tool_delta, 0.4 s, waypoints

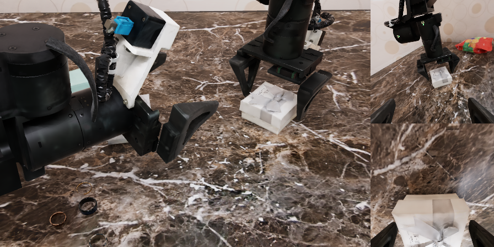R 140 361 484, 0 100 -1, 76 -1 -66, 95. L -6 255 373, 76 11 64, 62 21 -76, 94. Camera 397, 0 65 76, 100 1 0

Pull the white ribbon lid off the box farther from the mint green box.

R500500499500500501490 L499500500500500500501
